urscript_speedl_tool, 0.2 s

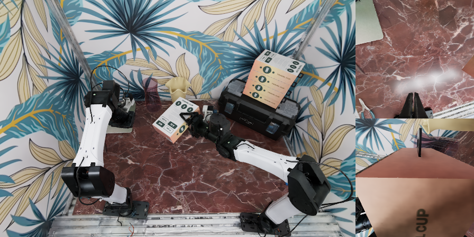R 26 615 473, -74 18 65, 25 97 1, 56. L -212 626 447, 19 95 27, 97 -14 -19, 2. Camera 883, 0 79 61, 100 0 0

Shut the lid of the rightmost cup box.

speedl(in_tool([0.185, -0.105, -0.102, 0.02, 0.65, 0.08]), a=5) # right
rq_move(100) # right
speedl(in_tool([0.000, 0.000, 0.000, 0.00, 0.00, 0.00]), a=5) # left
rq_move(251) # left
